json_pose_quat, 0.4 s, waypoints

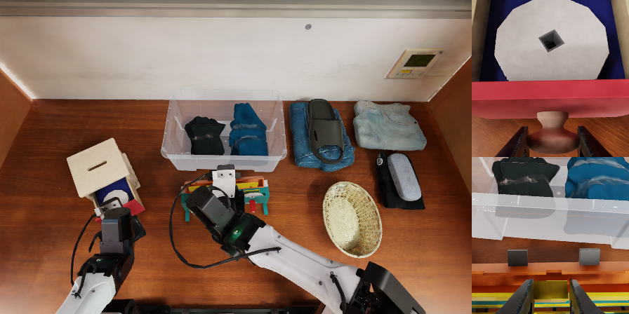R 328 14 163, 81 7 -58, 8 -100 0, 21. L 252 308 59, 60 35 -72, 51 -86 0, 32. Camera 60 -15 820, 47 -1 -88, 0 -100 1
{"right": {"position": [0.328, 0.014, 0.163], "rotation": [0.019, -0.889, -0.035, -0.456], "gripper": 0.021}, "left": {"position": [0.252, 0.308, 0.059], "rotation": [0.098, -0.894, -0.246, -0.360], "gripper": 0.032}}

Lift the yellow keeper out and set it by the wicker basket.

{"right": {"position": [0.331, 0.016, 0.191], "rotation": [0.022, -0.887, -0.033, -0.460], "gripper": 0.010}, "left": {"position": [0.252, 0.309, 0.059], "rotation": [0.099, -0.893, -0.246, -0.364], "gripper": 0.046}}
